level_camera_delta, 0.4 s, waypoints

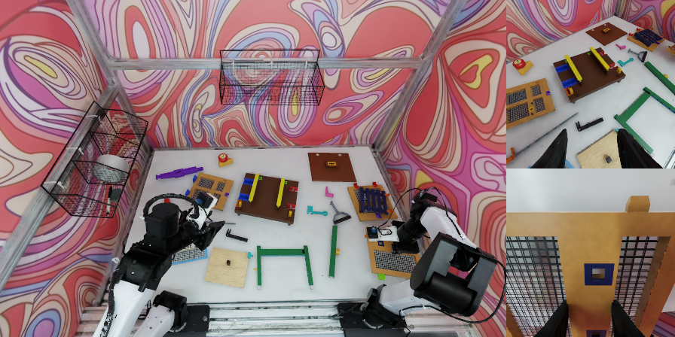R 487 836 328, 0 100 1, 17 -1 99, 40. L -115 642 333, 55 50 66, 77 -1 -63, 45. Camera 905, 0 77 63, 100 1 0

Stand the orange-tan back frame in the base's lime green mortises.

R484456513511490483460 L500499500500501500499
